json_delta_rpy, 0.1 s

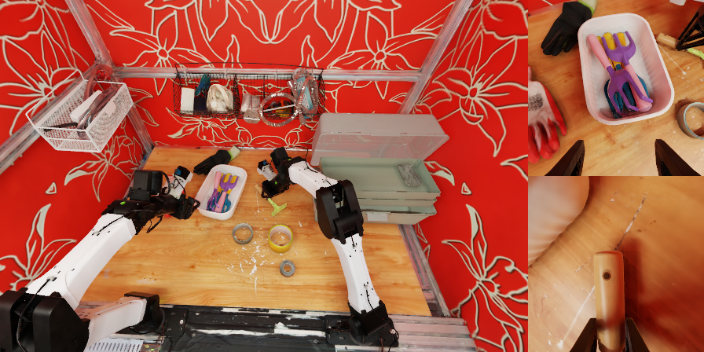R 461 -17 23, 14 45 -88, 62 -73 -28, 23. L 323 235 163, 63 -29 -72, -42 -91 1, 60. Camera -98 -34 794, 65 3 -76, 4 -100 -1

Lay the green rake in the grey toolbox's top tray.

{"right": {"position": {"x": -2.4, "y": -1.7, "z": 9.5}, "grip": 0.00}, "left": {"grip": 0.64}}
